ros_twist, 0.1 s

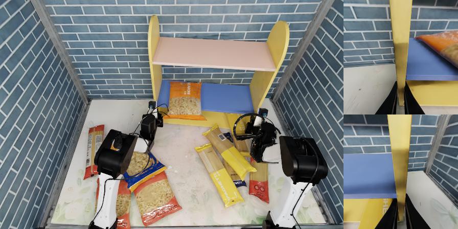R 506 -358 110, 98 -13 -15, -13 -99 0, 12. L 568 138 101, 98 -13 -16, -13 -99 0, 11. Camera -114 59 882, 64 0 -77, -1 -100 -1

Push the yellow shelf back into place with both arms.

right_twist: {linear: {x: -0.047, y: 0.016, z: -0.007}, angular: {x: 0.03, y: 0.05, z: 0.02}}
right_gripper: {position: 0.000}
left_twist: {linear: {x: -0.044, y: 0.018, z: -0.002}, angular: {x: 0.01, y: 0.03, z: 0.01}}
left_gripper: {position: 0.000}
